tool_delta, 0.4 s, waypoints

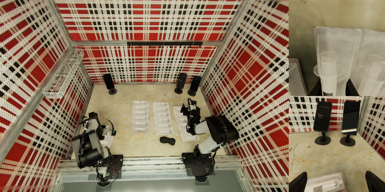R 386 806 540, 19 20 96, 98 -6 -18, 94. L -300 895 310, 2 100 -1, -4 -1 -100, 34. Camera 910, 1 78 62, 100 -2 0

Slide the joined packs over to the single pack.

R500500500 L494498499500498500511
